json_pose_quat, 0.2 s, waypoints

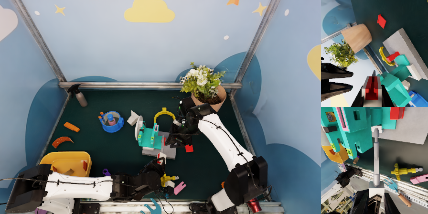R 234 -107 209, -12 56 -82, -17 -82 -54, 25. L 172 -69 170, 77 -49 -41, -9 56 -82, 22. Camera -117 -63 898, 63 0 -77, 0 -100 0
{"right": {"position": [0.234, -0.107, 0.209], "rotation": [0.289, -0.952, 0.064, 0.082], "gripper": 0.025}, "left": {"position": [0.172, -0.069, 0.170], "rotation": [0.357, -0.236, 0.807, -0.406], "gripper": 0.022}}

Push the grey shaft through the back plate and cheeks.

{"right": {"position": [0.233, -0.107, 0.208], "rotation": [0.289, -0.951, 0.064, 0.087]}, "left": {"position": [0.172, -0.070, 0.171], "rotation": [0.358, -0.236, 0.806, -0.408], "gripper": 0.000}}
